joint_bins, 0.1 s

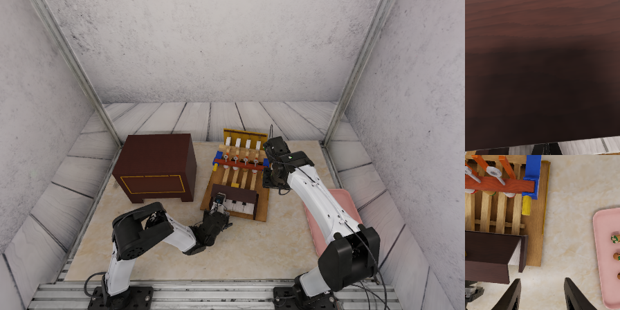R joints 19 85 83 -65 8 23, 331 -220 216, 40 -2 -92, -11 -99 -2, 45. L joints -58 119 45 44 -41 -15, 332 -18 44, 91 -22 -36, -27 -96 -8, 0. Camera -129 -73 881, 67 1 -74, 0 -100 -1

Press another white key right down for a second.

128 128 128 128 128 128 125 128 129 128 128 128 128 0
